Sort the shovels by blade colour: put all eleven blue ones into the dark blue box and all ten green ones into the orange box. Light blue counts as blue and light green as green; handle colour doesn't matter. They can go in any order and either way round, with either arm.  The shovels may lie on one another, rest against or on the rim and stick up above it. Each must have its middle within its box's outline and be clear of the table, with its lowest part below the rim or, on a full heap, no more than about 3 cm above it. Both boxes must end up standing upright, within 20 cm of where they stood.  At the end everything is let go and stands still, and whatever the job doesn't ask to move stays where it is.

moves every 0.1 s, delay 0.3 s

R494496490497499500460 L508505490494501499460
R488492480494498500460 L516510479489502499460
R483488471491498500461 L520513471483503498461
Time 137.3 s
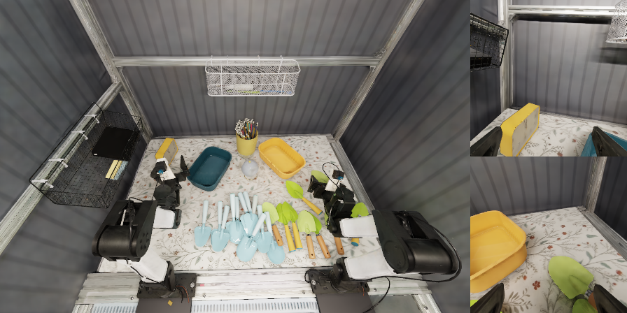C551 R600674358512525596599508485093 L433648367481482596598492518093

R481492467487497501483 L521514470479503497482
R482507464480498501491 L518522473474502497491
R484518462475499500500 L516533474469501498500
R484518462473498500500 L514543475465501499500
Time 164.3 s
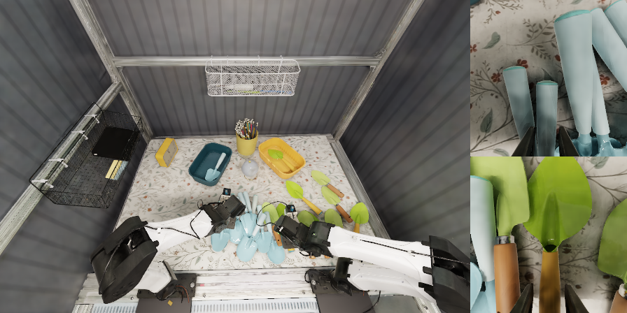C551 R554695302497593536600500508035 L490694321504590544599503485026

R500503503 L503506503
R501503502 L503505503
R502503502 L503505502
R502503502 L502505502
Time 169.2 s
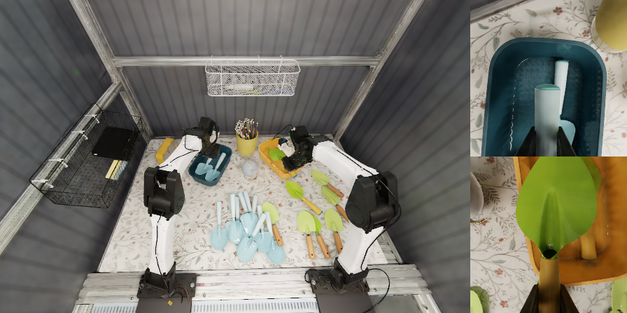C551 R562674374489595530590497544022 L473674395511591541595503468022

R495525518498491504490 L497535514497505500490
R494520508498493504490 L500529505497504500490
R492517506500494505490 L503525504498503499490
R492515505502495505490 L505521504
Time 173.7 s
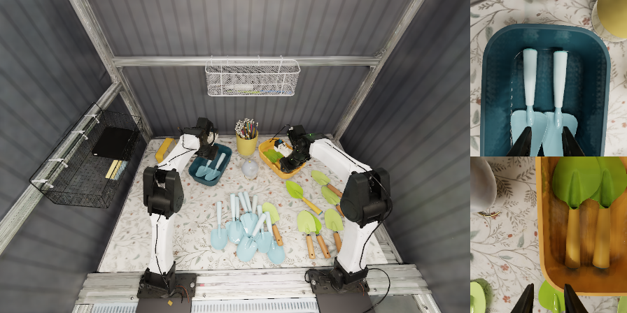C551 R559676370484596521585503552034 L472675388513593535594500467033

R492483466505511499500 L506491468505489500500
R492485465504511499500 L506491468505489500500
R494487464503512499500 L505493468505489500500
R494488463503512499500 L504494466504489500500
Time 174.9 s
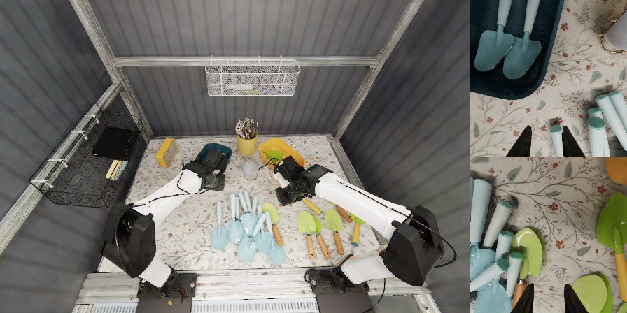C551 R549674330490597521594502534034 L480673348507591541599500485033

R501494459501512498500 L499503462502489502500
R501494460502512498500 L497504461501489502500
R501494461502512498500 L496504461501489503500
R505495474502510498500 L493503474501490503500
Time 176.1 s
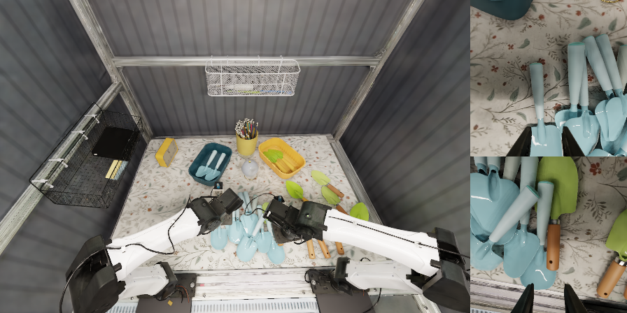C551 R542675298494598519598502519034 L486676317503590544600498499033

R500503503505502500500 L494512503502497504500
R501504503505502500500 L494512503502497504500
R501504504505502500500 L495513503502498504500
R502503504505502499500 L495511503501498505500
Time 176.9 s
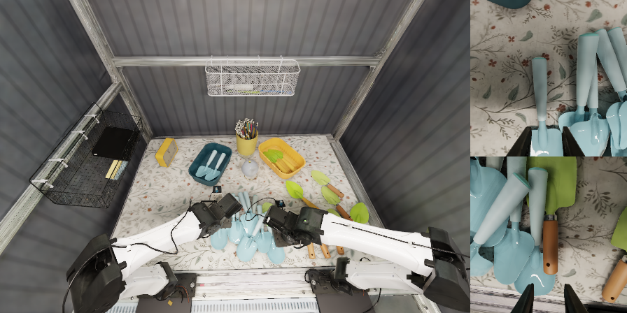C551 R544681296496598519599501516034 L485681316502590544600497501033

R504497504504501498500 L494503502501498505500
R503498503503501499500 L494503501501498504500
R502498502 L496502501501498503500
R501498501 L497500500
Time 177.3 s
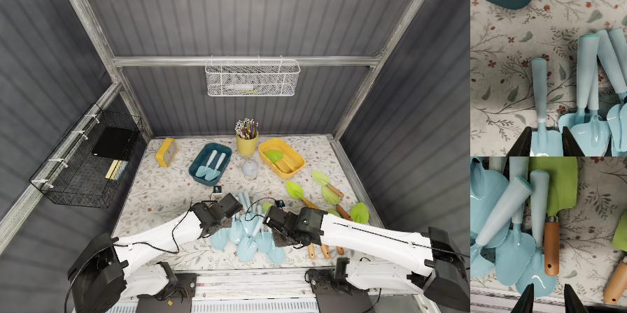C551 R543681297496598520599501516034 L485682317501590544600498502033

L498501499
L498501499
L499501499
hold
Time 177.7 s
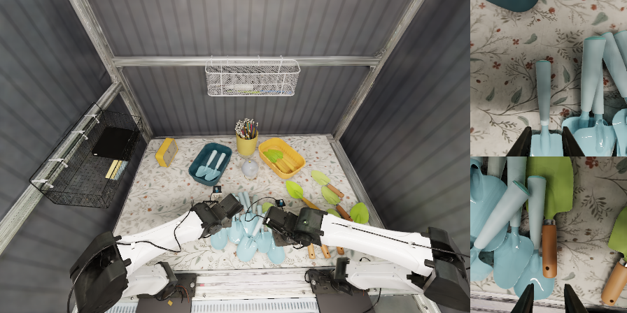C551 R544681298497597522599500515034 L484682317498589546600500503033

hold
hold
hold
hold
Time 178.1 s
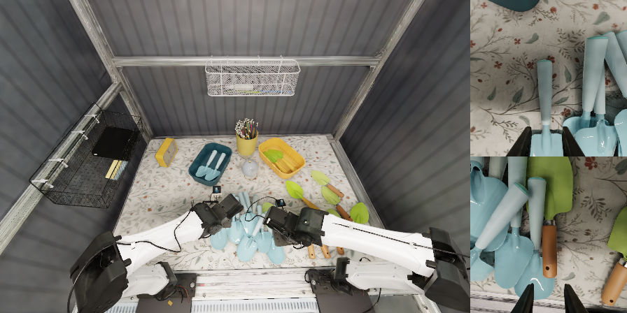C551 R544680298496597523599500515034 L484682317497589546600501504033

R501514502498499499500 L498512505498500500500
R502525505496498499500 L497521510498499500500
R501525505495498499500 L498522510
R498525506495498500500 L501520511
R494522505496497501500 L506515511500501496500
R494522504497497501500 L507515510500501496500
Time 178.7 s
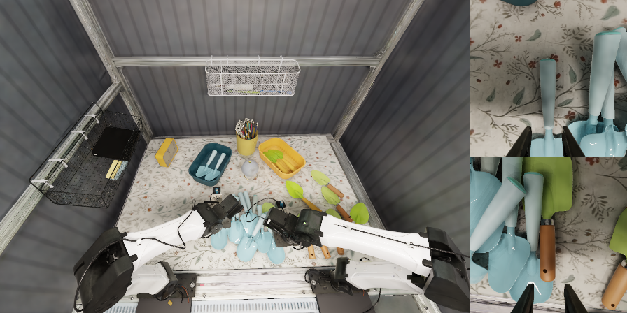C551 R545684298498598521599499515034 L482686318494590544600504505033

R495520504497497501500 L506514508500501496500
R495515503497498502500 L505510506500501496500
R495512503498498502500 L505507506500501496500
R496512503 L505507506500501497500
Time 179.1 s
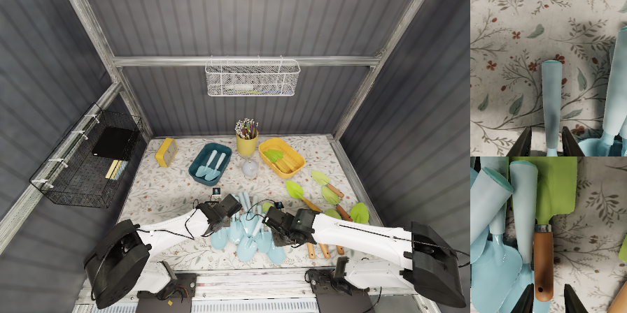C551 R545690299499598519599498516034 L481692320493590543600505506033

R497513502 L505508505500501497500
R497514502 L504509504
R497513502 L503509504500501497500
R497511502 L503506504500501497500
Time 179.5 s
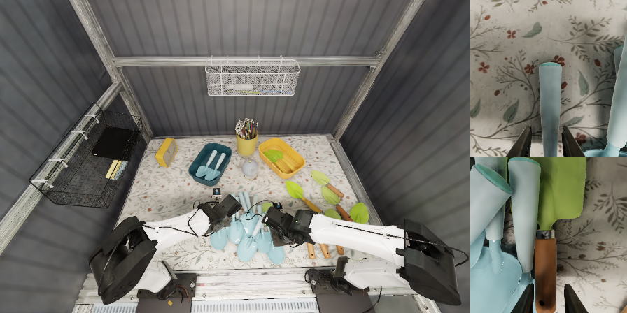C551 R545693300497598518599500517034 L482695321494590543600504506033

R498508501 L504504503500501497500
R498506501 L504501503500501497500
R499505500 L504501503499501497500
R499504500 L503501502
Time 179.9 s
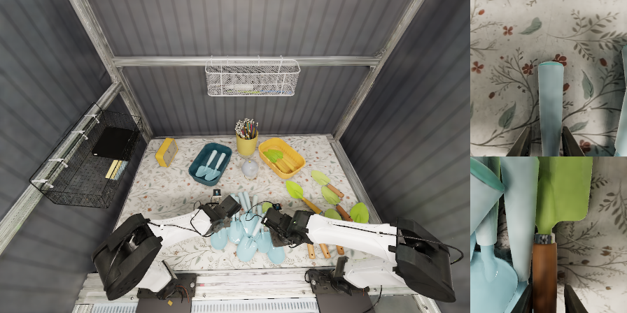C551 R545696300497598518599499517034 L482697322494590543600504506033

R500505500 L503501501
R500504500 L503500501
R500502500 L503500501
hold
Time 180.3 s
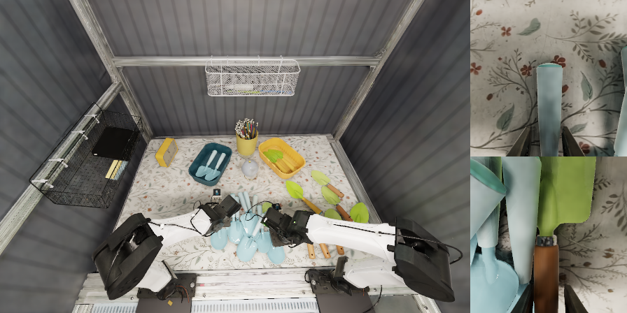C551 R544697300497598518598500517034 L482698322495590543600503506033

hold
hold
hold
hold
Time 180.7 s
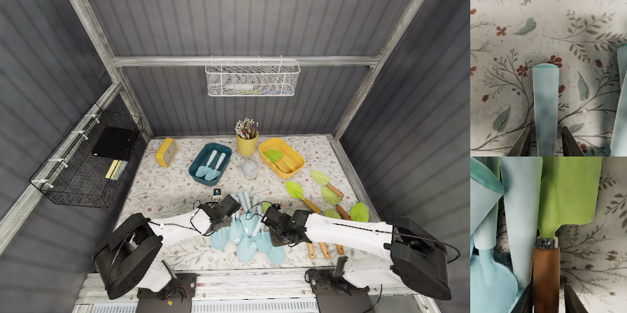C551 R544697300497599516598500518034 L483698322497591542600501505033

R500500500500501500467 L500500501501500501467
R500500500500501500467 L500499500501500500467
R500500500500501500479 L500499500501500500481
R500500500500501500479 L500499500501500500481
R500500500500501500479 L500499500501500500481
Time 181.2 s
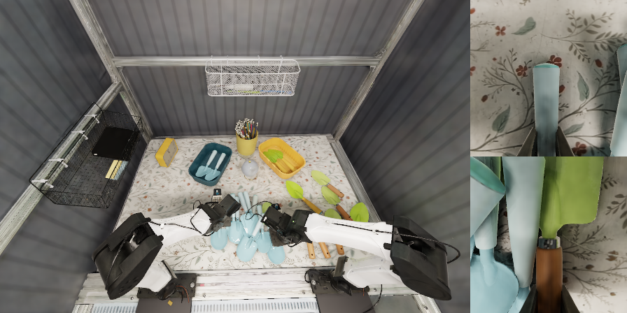C551 R544697300497599516598500518023 L483698322497591542600501505019

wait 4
R510493502 L499489500
R521487504 L499477500
R529474504 L499461501
R531463503 L501447504501501500490
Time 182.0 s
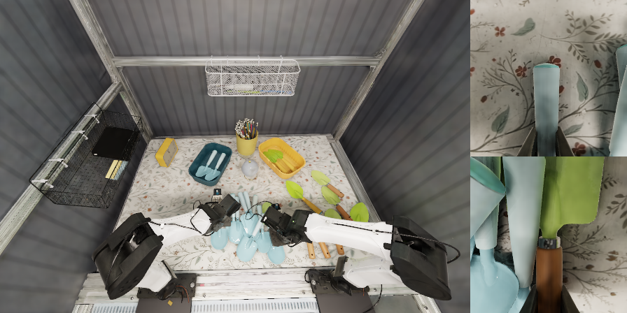C551 R544697300497599516598500518023 L483698322497590543600501505019

R521452501500495499490 L501444510501502500490
R511443501500494499490 L497448511499504502490
R505444509500493499490 L492462516497505503490
R506450516500492499490 L490471521496506503490
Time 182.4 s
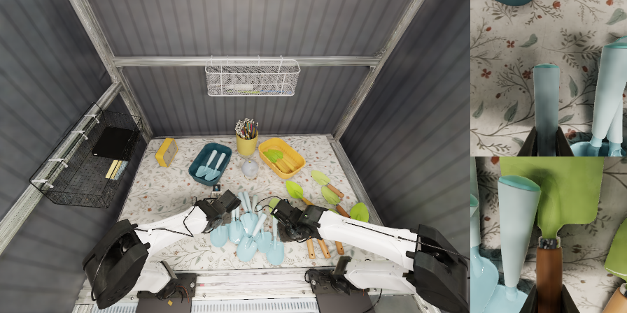C551 R551692302497599517599501513023 L483690323498590543600500505019

R509469511500493498490 L494483514496505502490
R510480516499492498490 L498490518496507501490
R509487522499491498490 L500495523496508500490
R507488534500491500490 L499495533497508500490
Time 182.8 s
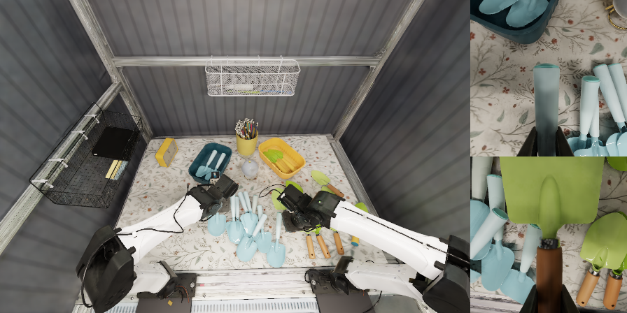C551 R553674308495598519599502515023 L482675330498589545600500503019

R505488542503490501490 L501494538498509499490
R503491543504488502490 L503494539499510498490
R501493545504486502490 L504494540499511497490
R500493547505486503490 L504494541500511497490
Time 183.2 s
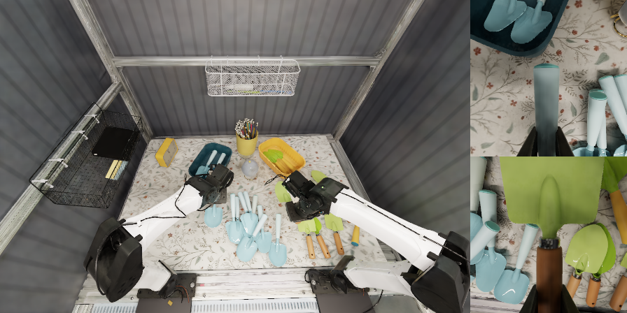C551 R558672315498599516598499518023 L479674338497591542600503499019

R499492548506486503490 L505494542500511496490
R499492549506486503490 L505494542501511496490
R500491549506486503490 L504494542501511496490
R500492549506486504490 L504494542501512497490
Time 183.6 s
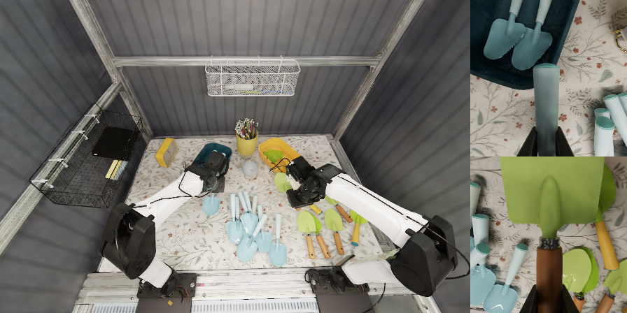C551 R561672328497599515597499524023 L478674349500592540600504493019

R500492549506487504490 L504494542501512497490
R500492548506487503490 L503495542500511497490
R499492549506487503490 L502496539499511497490
R500492548506487503490 L501497538499510497490
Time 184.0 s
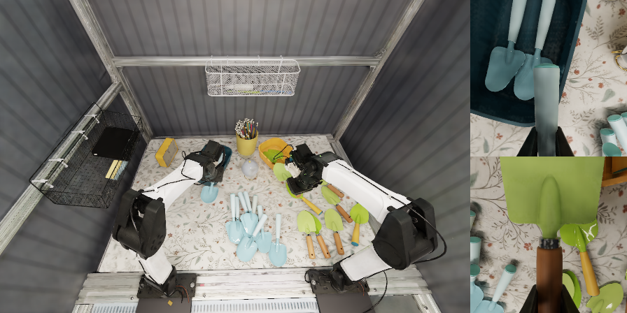C551 R564673342495598517595499532023 L477674362503591540599503485019

R501492548506487503490 L501498537498510498490
R502493547505488503490 L501498536498510498490
R502493546505488503490 L500499536498510498490
R502494544504488503490 L499501535498510497490
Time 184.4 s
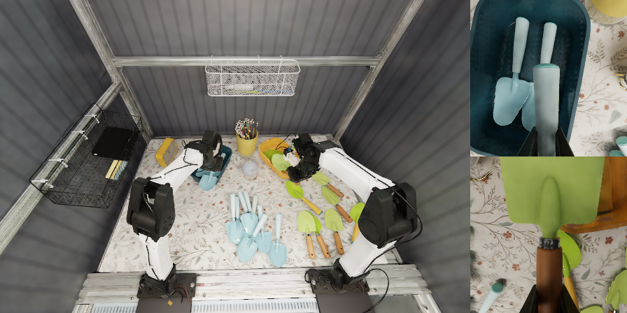C551 R566673356493598519592499539023 L476674375506591541597503478019

R502495542503489503490 L498503534498509497490
R501500541502489503490 L499509532497509497490
R501504539502490503490 L500514529497508498490
R501516530501490503490 L501524521497508498490
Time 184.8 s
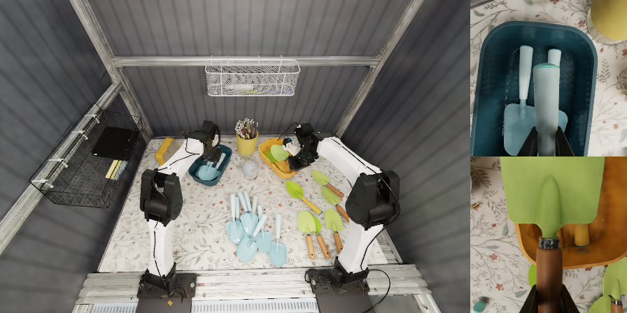C551 R568673372490597522589499545023 L475674388509591540596503471019

R500523522501491503490 L501530513497507498490
R498518513501492502490 L501523506497506497490
R495516511503493503490 L502520506499504496490
R494514509504494503490 L503518505501503496490
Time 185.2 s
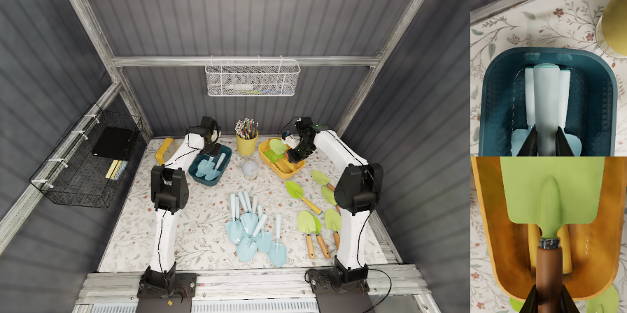C551 R570677383488597522586500550023 L473679398511592538594503466019

R494516507504495503490 L504520505501503496490
R495516505504496503490 L504518504501502496490
R495509506504497503490 L504508507502502496490
R495506507504497503490 L504507507502502496490
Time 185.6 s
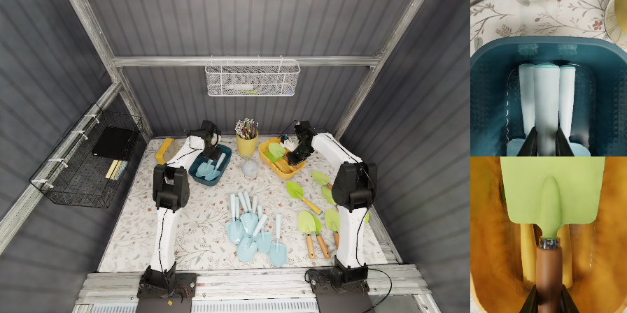C551 R571683385487597520585500553023 L473685398511593536593503463019

R495502508504497503490 L504507505502502496490
R496505507504497503490 L503510504501502496490
R496508504502497502490 L503511502500502496490
R496509503502497502490 L503507504501501496490
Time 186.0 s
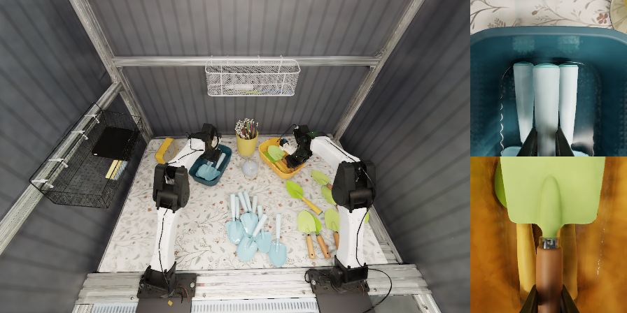C551 R570688384487597520584500554023 L473689398511593536593503463019

R496508504502497502490 L503508505501501496490
R496507504502497502490 L503507504501501496490
R496504504502497502490 L503505504501501496490
R496503503502497502490 L502504503500501496490
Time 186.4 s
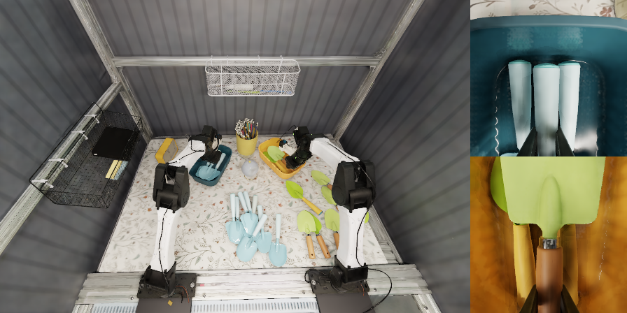C551 R570691385486597521584500554023 L473692397512593536593503462019

R497503502501497502490 L502502503500501496490
R497503502501497502490 L503501503500501496490
R497502501 L503501503500501497490
R497502501 L502501503500501497490
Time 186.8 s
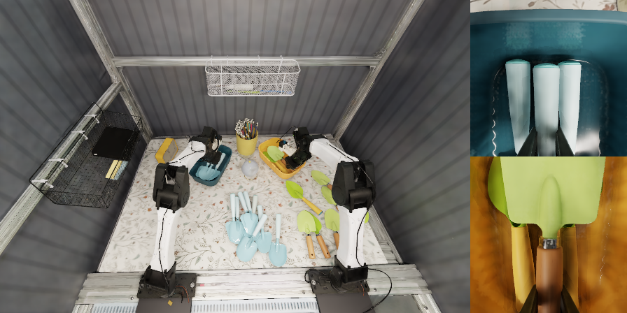C551 R570691385486596522584500554023 L473693398512592536593503462019

R497502500 L501501503
R498501500 L501501503
L501500503
L502498502
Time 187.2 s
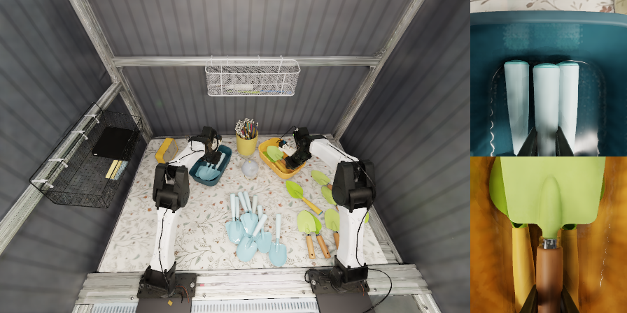C551 R570692386485596523583500556023 L473693398514592536593501462019

L501497502
L501498501
hold
hold
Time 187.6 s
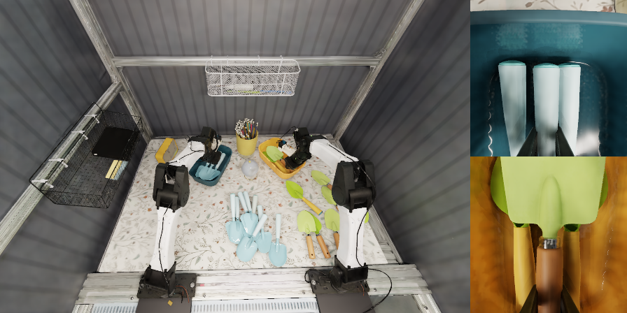C551 R569692386484596523582501557023 L473694398515592536592500462019

hold
R500500500500501500514 L500500499500500500514
R500500500500501500513 L500500499500500500513
R500500500500501500511 L500500499500500500511
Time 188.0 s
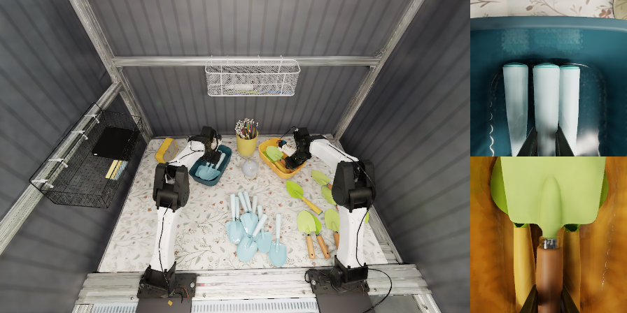C551 R569692386484596523582501557023 L474693398515592536592500462019

hold
hold
hold
R500489499 L500483499
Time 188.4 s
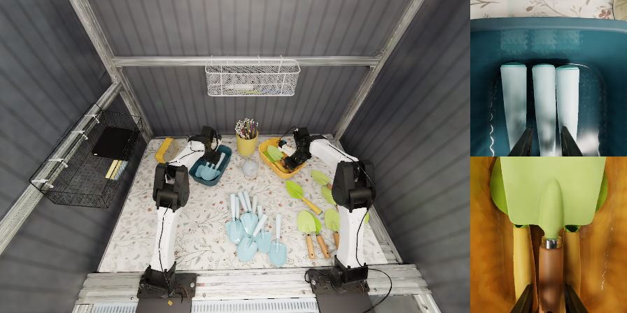C551 R569692386484596523582501557034 L474693399515592536592500462031

R500476500 L500465499
R501463498 L503450493500499501500
R501450499 L505443487499497501500
R503451490501499500500 L507456469496496501505
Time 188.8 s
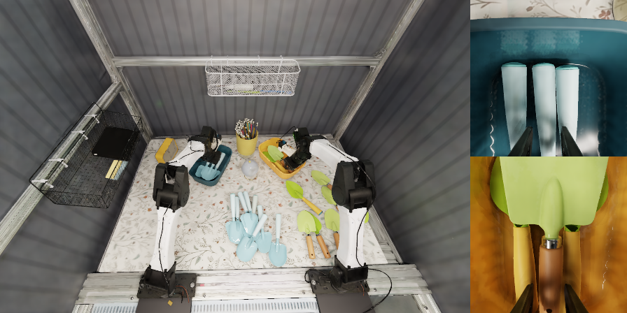C551 R569692385484596522583501557034 L474692399515592536592500462031

R506452481 L509461459496494502505
R509458473 L513469451498493502500
R511460469 L515477451499492502500
R512469466502498500500 L514485454499491501500
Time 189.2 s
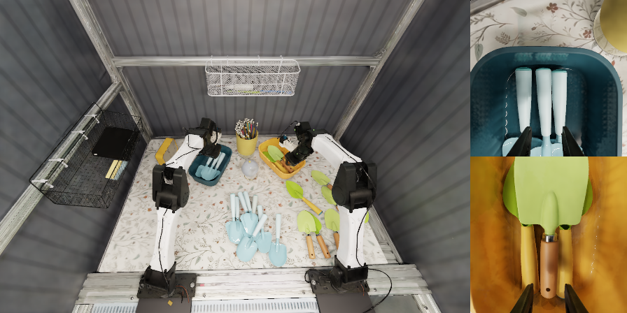C551 R570684386484596522583501556034 L475680397515592536593499463034

R512476467502497500500 L512489459501489501500
R511481468502496500500 L511490461501488501500
R511482470504496500500 L511488461502488501500
R511482472505496500500 L512486462502488501500
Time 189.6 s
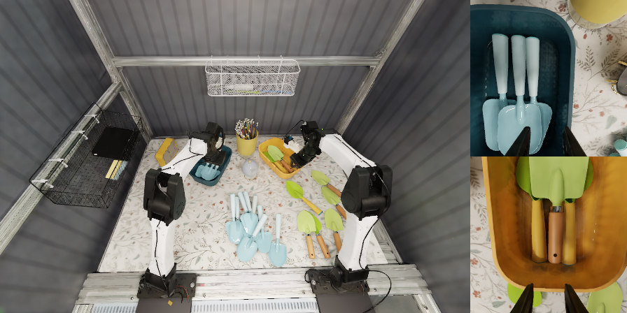C551 R573677376484597520583502556034 L481676380513594532594499466035

R510481473506496500500 L511487461502487501500
R510481475507496501500 L510488460502487501500
R510483475506496501500 L509490459501487501500
R510485474506496501500 L509491459501487501500
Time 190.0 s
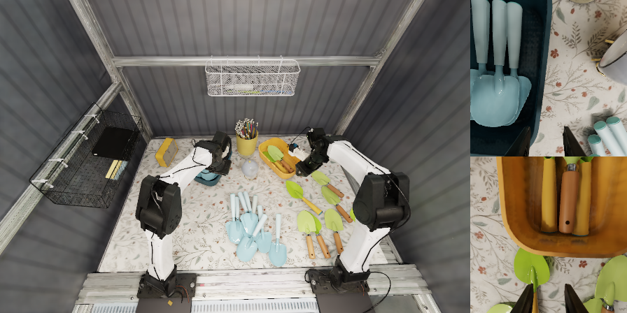C551 R577677364484597517582504557034 L486675367509595530596499473035

R510486474506496500500 L508491459501486502500
R510487473505496500500 L507493457500486502500
R510487473505495500500 L506493456500487502500
R511488474505496500500 L504494455499487502500
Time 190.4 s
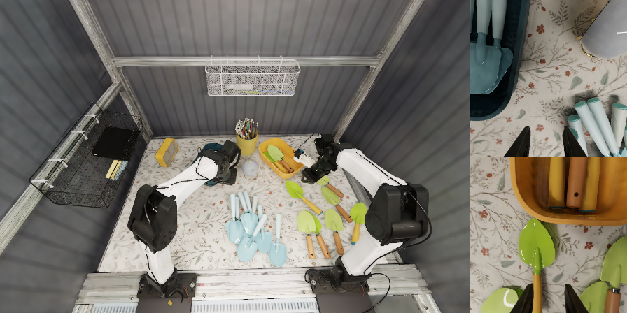C551 R580676355483597518581503558034 L492674353507595530598499481035

R511490472505496500500 L503494455499487503500
R510491472505496500500 L503494454499488503500
R509493473505496500500 L502495455499488503500
R506492483505496500500 L495496468500490503500
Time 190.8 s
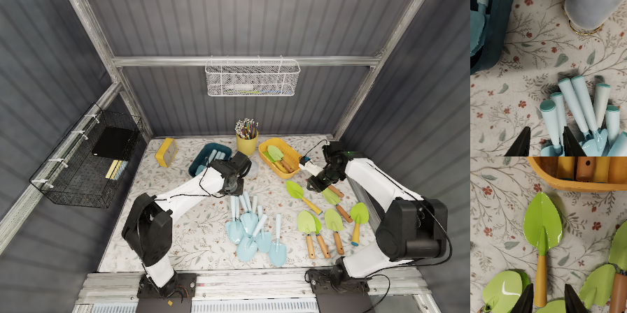C551 R584676345483597518580503560034 L498674340505595529599498488035

R505496486504496500500 L494498472501490504500
R504498488504496501500 L494500475501491504500
R504501486503497501500 L494501474501492504500
R502497490504497500500 L494499479501494503500
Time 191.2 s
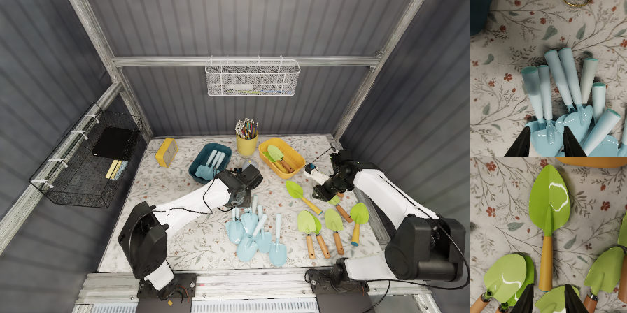C551 R587676337483597519579502561034 L503673327504596528600498494035

R500497497505497500500 L491502487501494503500
R499498501505497500500 L489504494502495503500
R498500502504498500500 L489507496502496504500
R498500502504498500500 L490507497502497503500
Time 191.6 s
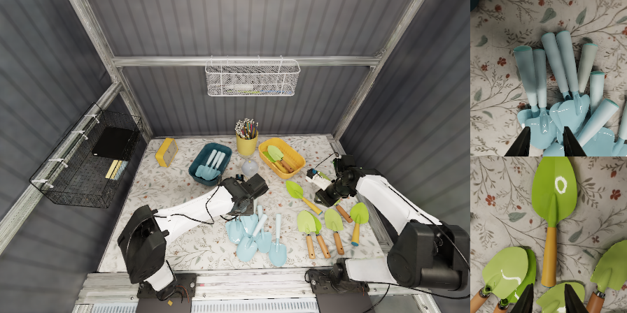C551 R588679333482597518579503561034 L505675321502596527600498498035

R498500502504498500500 L493506498503497503500
R498501502503498500500 L493506498503498503500
R498501502503498500500 L494506498503498503500
R499500502503499500500 L493506499502498503500
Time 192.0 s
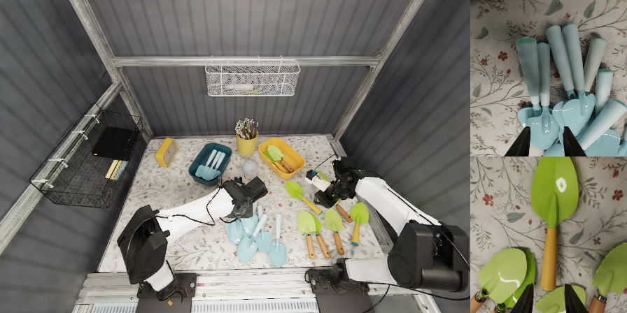C551 R588681333482597519579502562034 L504677320501597526600499500035

R499499501 L493504499502498503500
R499497501 L492502499502498503500
R499496501 L492502498502498504500
R499496501 L491502498502498504500
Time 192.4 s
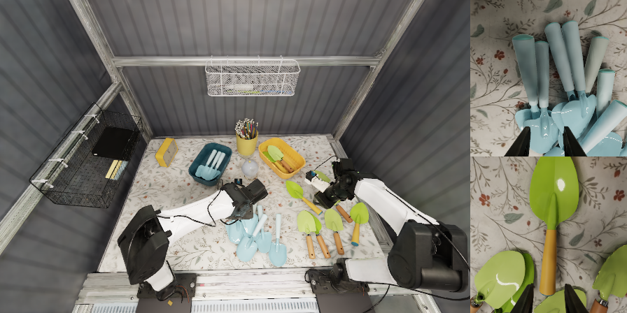C551 R588682333482596520579502562034 L504679319501596527600498501035

R499496500 L491501498502498504500
R499496500 L492501499501499504500
R499496500 L494499500
R499496500 L497498500
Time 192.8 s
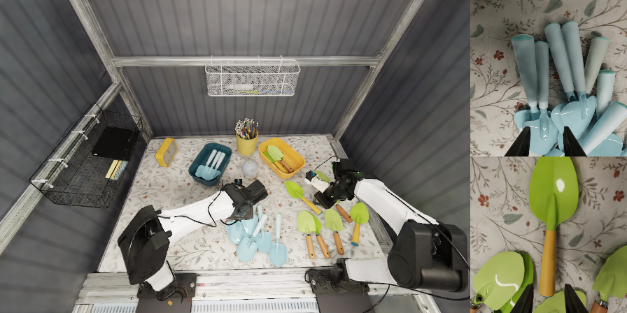C551 R588682333482596521579501562034 L504680319501596528600499501035

R499496500 L497498499
R500497500 L498498499
L499498499
hold
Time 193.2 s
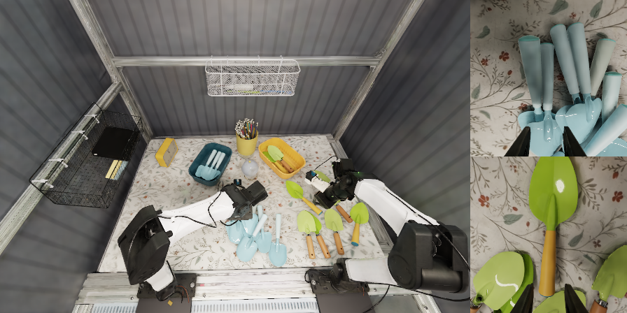C551 R588682333482596521579501562034 L503680319498596529600501502035

hold
L501498500
L501498500
hold
